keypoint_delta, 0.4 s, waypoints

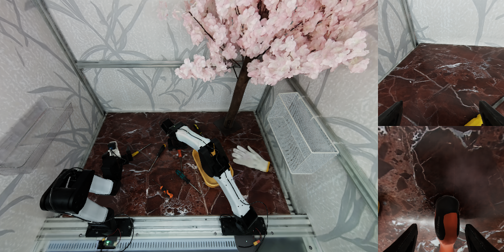R -71 858 542, -2 97 23, 99 -2 13, 60. L -392 784 482, -23 23 95, 97 3 23, 95. Camera 884, 0 77 64, 100 0 0

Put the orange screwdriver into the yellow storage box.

R503511504502499503493500504
